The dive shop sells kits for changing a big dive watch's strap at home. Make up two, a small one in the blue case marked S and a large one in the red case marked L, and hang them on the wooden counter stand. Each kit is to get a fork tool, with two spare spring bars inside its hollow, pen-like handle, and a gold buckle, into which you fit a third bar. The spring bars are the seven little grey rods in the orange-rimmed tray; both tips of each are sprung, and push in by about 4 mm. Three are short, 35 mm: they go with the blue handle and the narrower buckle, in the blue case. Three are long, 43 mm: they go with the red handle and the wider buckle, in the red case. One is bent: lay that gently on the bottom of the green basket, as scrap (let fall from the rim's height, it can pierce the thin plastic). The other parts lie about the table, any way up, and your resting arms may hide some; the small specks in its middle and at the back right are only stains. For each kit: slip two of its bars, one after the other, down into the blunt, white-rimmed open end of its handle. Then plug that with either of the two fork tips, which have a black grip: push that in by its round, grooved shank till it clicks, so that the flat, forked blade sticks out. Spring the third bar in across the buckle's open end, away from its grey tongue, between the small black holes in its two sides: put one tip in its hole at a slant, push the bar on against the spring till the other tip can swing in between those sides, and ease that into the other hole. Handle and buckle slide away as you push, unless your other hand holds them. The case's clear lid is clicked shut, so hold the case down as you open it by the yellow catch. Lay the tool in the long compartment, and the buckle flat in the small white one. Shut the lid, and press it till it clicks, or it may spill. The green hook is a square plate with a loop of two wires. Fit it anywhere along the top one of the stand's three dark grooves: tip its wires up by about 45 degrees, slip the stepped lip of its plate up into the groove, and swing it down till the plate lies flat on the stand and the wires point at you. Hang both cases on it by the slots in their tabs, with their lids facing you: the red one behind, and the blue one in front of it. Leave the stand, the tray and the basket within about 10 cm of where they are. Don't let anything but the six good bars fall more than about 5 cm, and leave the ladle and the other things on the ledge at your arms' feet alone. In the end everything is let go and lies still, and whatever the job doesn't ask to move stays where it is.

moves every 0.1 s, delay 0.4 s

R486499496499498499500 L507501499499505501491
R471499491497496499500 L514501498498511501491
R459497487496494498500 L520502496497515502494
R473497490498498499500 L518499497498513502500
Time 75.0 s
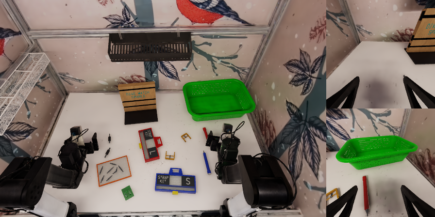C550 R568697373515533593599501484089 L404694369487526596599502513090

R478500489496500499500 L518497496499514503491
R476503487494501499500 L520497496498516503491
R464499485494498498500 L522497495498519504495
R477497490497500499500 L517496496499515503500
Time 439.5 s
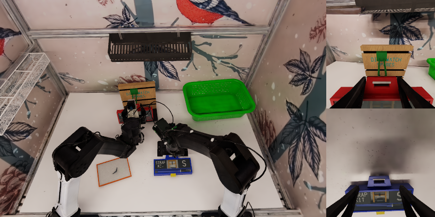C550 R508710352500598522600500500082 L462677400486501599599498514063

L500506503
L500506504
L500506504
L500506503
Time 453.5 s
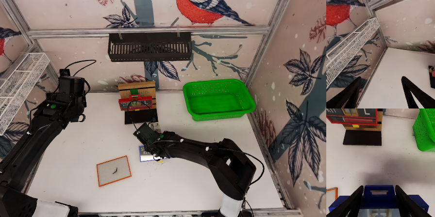C550 R488693365496573568599495511064 L399636378440543568580535549083

R462448543539502510490
R462444544540502512490
R463441543539502513490
R471438533532502515490
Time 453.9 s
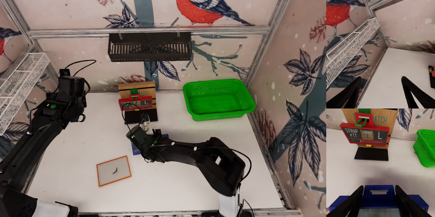C550 R478691374492554584599492514064 L399636378440543568580535549083

R481432524526503517490
R488430518522504517490
R486433523524504517490
R483438527525504516490
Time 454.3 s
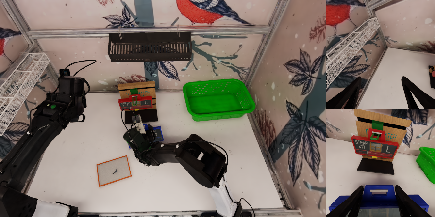C550 R469694383489534593597485517064 L399636378440543568580535549083

R483444528524503516490
R486447524522503515490
R490444522521503516490
R493443521519503516490
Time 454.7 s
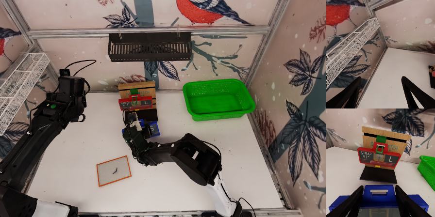C550 R465687387487523596598486517064 L399636378440543568580535549083

R494445518517503517490
R496449516515502516490
R496453516513502516490
R496455516512502515490
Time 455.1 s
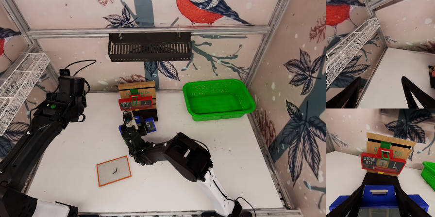C550 R461688392486515598597484516064 L399636378440543568580535549083

R495454514512501515490
R495454511512501515490
R496454508512500514490
R496454507512501514490
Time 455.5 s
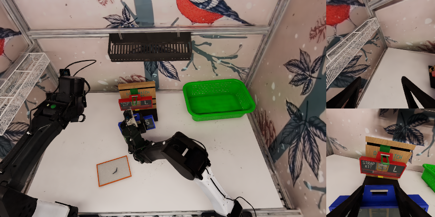C550 R461687395487512598598485514064 L399636378440543568580535548083

R496453507512501514490
R496453507512501515490
R497456506511501514490
R500465504509501512490
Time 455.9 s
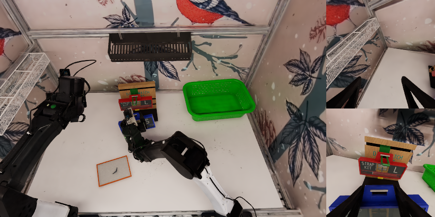C550 R461687396487512598598485515064 L399636378440543568580535548083

R501475502506501509490
R501482500505500506490
R501485500504500505490
R501488500503500504490
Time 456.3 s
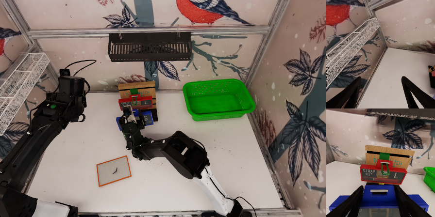C550 R459680397487505599599491513064 L399636378440543568580535548083

R501492500
R501495500
R500496499
R500497499
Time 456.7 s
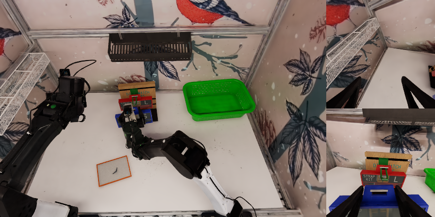C550 R459677398487501599599495513064 L399636378440543568580535548083

R500497499
R500497499
R500497499
R500497499
R500497499
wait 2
R500503500
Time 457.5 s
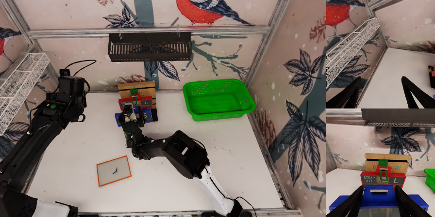C550 R459676398487500599599496513064 L399636378440543568580535548083

R500504500
R500504500
R502501504501501502490
R505498508504501505490
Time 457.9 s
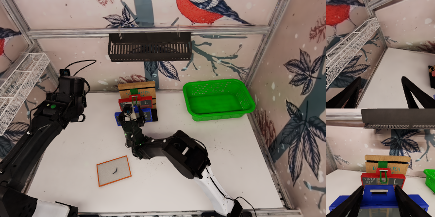C550 R459675398487499599599497513064 L399636378440543568580535548083

R507499511505501506490
R508502513505501506490
R504506511504501504490
R500511510503500502490
R497516508502499501490
R496520508
R494522507501498499490
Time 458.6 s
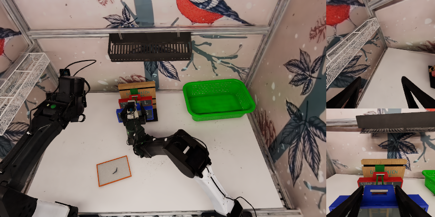C550 R463671401490494599600502510064 L399636378440543568580535548083

R494523507500498497490
R494524506498498496490
R494524504498498496490
R493523504498498496490
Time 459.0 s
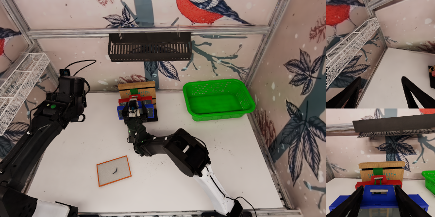C550 R464671402491492599600504509064 L399636378440543568580535548083

R493523504498498496490
R494523504498498496490
R494523503498498497490
R494523504498498497490
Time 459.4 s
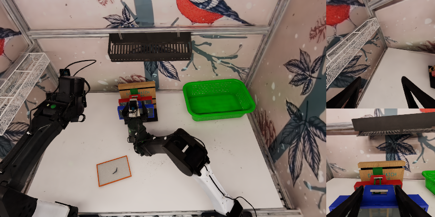C550 R464671403492492599600503509064 L399636378440543568580535548083

R494523503497498496490
R496521502497498496490
R498517502497499496490
R499508501
hold
R500498499
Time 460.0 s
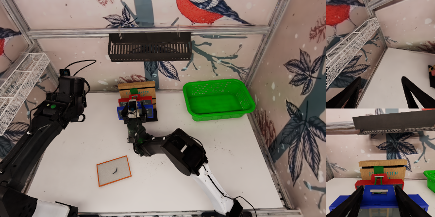C550 R462675403490493599599502510064 L399636378440543568580535548083

R500498499
R500498499
R500498499
R500498499
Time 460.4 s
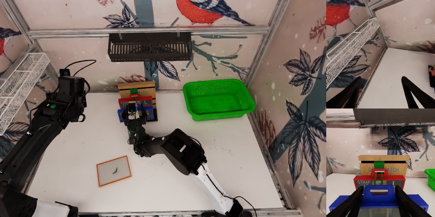C550 R462678404490494599599500510064 L399636378440543568580535548083

R500498500
R501498500
R501498500
R500498500
R500498500
R501498500
R501498500
R501498500
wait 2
R500498501
R499497502
R498497502
R498496503501501501490
R498498503
R499500502
R499504501
R499505501
R499505501
R499505501
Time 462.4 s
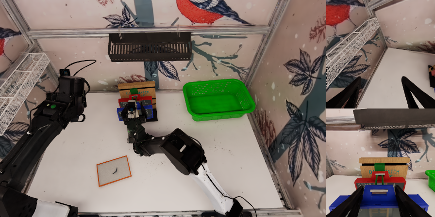C550 R461675404490493599599501510064 L399636378440543568580535548083

R499506501
R500506501
R500505500
hold
hold
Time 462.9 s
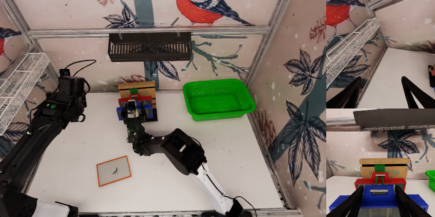C550 R461675404490493599599501510064 L399636378440543568580535548083

hold
R500500502
R500501504501500500490
R499501505
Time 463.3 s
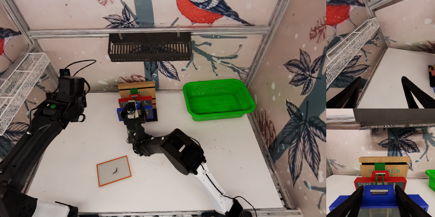C550 R461677404490493599599501510064 L399636378440543568580535548083

R500502506502500500490
R501501507
R501500509503501500490
R501501509504500501490
R501501510504500501490
R500501509504499501490
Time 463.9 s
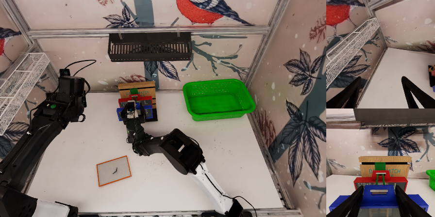C550 R461677406491493599600500510064 L399636378440543568580535548083

R499500509504499501490
R498499506504499501490
R498499506504498501490
R498499507504498500490
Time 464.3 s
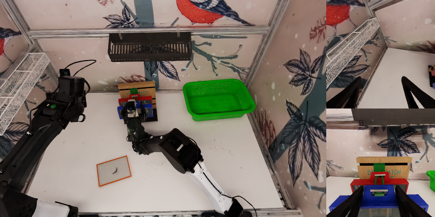C550 R461678409492490599600500508064 L399636378440543568580535548083

R498499508503498500490
R498499509504498500490
R498500509504498500490
R498500508504498501490
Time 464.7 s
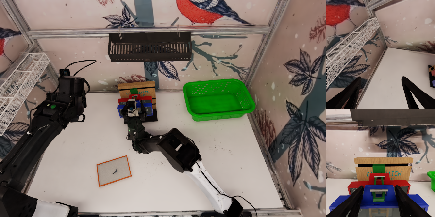C550 R461678411493487599600501507064 L399636378440543568580535548083

R498500505503498500490
R498500502
hold
hold
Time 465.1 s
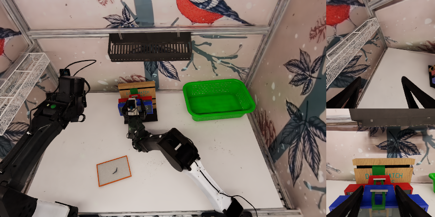C550 R461678413493484599600501507064 L399636378440543568580535548083

hold
hold
hold
hold
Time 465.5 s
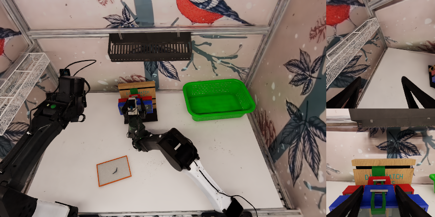C550 R461678414493484598600500507064 L399636378440543568580535548083

hold
hold
hold
R500500500500500500522
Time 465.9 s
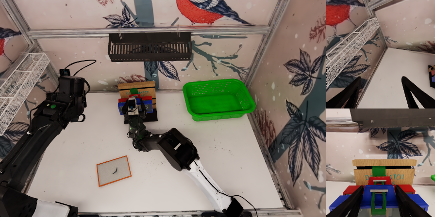C550 R461678414492483598600500509064 L399636378440543568580535548083

R500500500500500500522
R500500500500500500520
R500506500
R501510500497500498500
